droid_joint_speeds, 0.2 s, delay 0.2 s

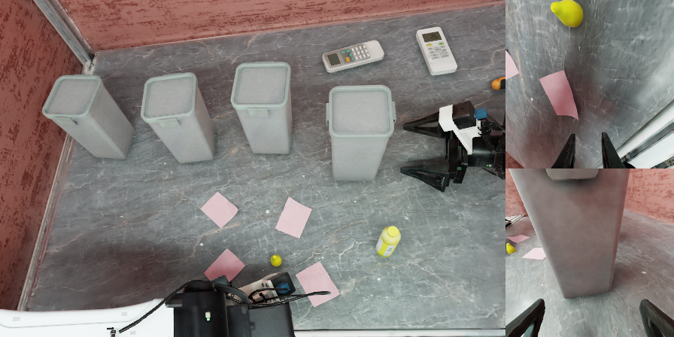R joints -2 121 53 24 -80 -41, 384 -154 59, 16 98 -14, 98 -17 -5, 92. L joints -78 72 38 -60 -23 -17, 97 164 50, 37 16 -92, -81 -44 -40, 22. Camera 8 4 697, 46 18 -87, 8 -98 -16

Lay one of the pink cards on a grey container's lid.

[0.00, 0.00, 0.00, 0.00, 0.00, 0.00, 0.00, 0.07, -0.76, -0.51, 0.41, -0.02, 0.19, 0.76]
